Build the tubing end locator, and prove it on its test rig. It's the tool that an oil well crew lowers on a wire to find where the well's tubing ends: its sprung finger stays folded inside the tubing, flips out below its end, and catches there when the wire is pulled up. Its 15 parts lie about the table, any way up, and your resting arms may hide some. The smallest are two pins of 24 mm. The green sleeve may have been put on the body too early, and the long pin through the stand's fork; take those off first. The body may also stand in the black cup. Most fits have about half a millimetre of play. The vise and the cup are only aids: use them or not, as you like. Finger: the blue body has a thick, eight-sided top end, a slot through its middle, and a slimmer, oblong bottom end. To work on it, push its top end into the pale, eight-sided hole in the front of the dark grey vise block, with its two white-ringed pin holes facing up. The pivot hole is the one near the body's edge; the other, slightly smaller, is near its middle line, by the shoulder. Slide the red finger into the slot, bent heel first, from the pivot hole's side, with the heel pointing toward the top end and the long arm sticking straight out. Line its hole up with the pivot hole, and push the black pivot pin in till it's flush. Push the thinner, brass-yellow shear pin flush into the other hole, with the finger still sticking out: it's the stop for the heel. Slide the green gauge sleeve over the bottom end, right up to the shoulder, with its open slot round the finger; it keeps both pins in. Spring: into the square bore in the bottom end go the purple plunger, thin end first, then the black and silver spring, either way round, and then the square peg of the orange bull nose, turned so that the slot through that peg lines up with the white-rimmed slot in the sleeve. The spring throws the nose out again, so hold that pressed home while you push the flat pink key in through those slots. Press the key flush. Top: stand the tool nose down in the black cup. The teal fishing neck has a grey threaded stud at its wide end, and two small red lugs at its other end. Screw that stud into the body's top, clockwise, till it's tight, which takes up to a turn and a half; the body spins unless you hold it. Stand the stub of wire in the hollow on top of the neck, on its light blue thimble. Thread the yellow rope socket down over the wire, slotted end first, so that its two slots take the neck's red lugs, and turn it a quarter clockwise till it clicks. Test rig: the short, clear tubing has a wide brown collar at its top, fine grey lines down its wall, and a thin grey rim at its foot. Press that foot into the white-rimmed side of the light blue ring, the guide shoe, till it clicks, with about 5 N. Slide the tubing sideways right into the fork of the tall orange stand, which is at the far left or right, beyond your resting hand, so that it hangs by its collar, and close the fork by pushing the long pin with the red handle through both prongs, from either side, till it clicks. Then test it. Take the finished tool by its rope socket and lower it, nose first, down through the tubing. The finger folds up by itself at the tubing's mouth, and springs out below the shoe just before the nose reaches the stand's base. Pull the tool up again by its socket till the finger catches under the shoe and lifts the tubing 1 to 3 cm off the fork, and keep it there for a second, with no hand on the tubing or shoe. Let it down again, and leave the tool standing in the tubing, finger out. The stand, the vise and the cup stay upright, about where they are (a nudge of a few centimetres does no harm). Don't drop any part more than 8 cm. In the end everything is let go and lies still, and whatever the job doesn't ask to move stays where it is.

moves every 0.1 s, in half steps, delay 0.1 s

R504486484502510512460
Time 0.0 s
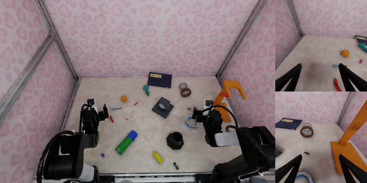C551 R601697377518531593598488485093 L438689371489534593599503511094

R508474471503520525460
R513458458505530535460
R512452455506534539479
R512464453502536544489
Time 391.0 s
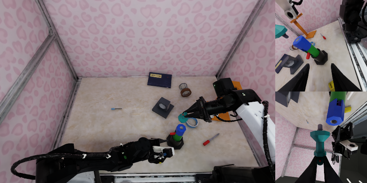C551 R550647335419559503508516402015 L532682312584541536512551415055

R498494458478502513490
R496502462474500511490
R495506464472502510490
R496508466472502510490
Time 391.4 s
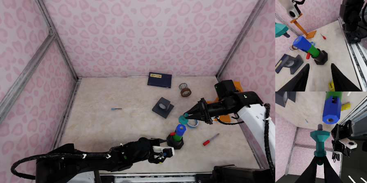C551 R551647334418557503506513401015 L532682312584541536512551415055

R496504466477500510490
R495498470481500510490
R495496470482500508490
R495496470482498508490
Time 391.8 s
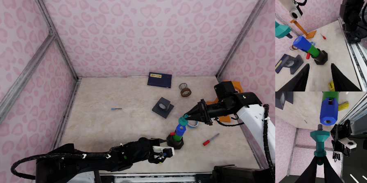C551 R551649333418557502505510401015 L532682312584541536512551415055

R495494470484498508490
R495494470484498508490
R496496472484498507490
R498496480490500504490
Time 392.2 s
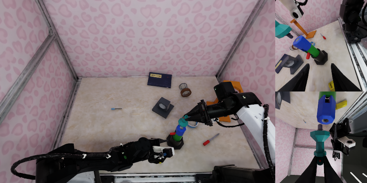C551 R551649332416555499505506400015 L532682312584541536512551415055

R499496487493500501490
R499498491
R500496496
hold
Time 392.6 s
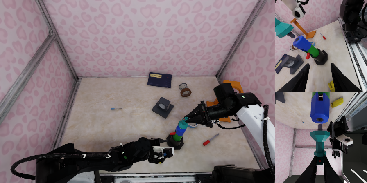C551 R550648330416554497505502400015 L532682312584541536512551415055

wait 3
R500504504500500500490
R502508505497500501490
R501512507493500501490
R500516506490500503490
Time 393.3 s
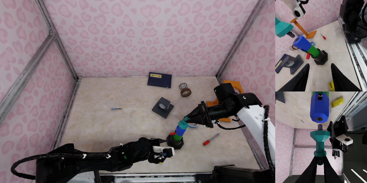C551 R550648330416554497505502400015 L532682312584541536512551415055

R500520506490498503490
R500522506491498501490
R500520506494498500490
R498518504
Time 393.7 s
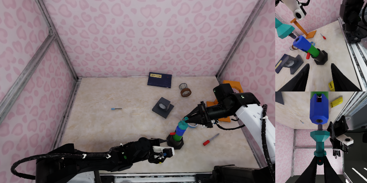C551 R550649330415553496504499400015 L532682312584541536512551415055

R498520504
R498520504
R500520504
R500520506
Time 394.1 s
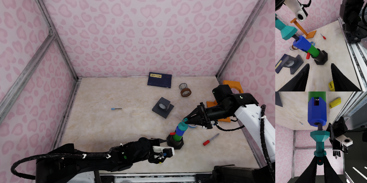C551 R550651330415553494504496400015 L532682312584541536512551415055

R499520508
R501524509
R501528507
R503532508
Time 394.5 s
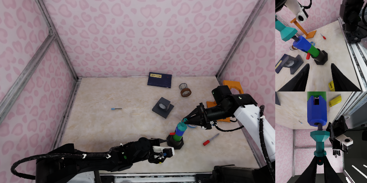C551 R550651330414550494505496400015 L532682312584541536512551415055

R504532506503498493490
R508532507502500490490
R508532507502500490490
R508532507503500488490
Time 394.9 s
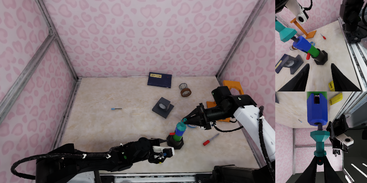C551 R549651330412548494505496400015 L532682312584541536512551415055

R508532507503500488490
R508532507501500487490
R508532507501500487490
R508530507501500487490
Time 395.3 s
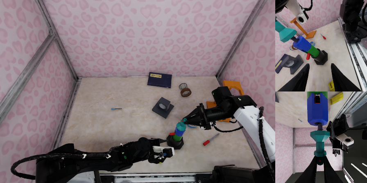C551 R549651330412547494505497400015 L532682312584541536512551415055

R508530507501500487490
R510530508501500487490
R510530508501500487490
R508530507501500487490
R508528507499500487490
R508528507499500487490
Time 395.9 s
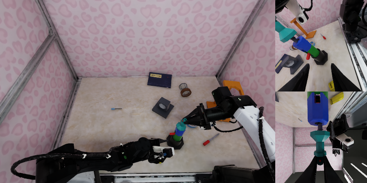C551 R549651330412547494505498400015 L532682312584541536512551415055

R508528507499500487490
R508528507499500487490
R508528507499500487490
R508528507499500487490
R508528507499500487490
R508528507499500487490
R508528507499500487490
R508528507499500487490
R508522507499500487490
R508514507499500487490
R508508507499500487490
R509502506501500487490
R507496503500500489490
R507490503502500490490
R506486502501500492490
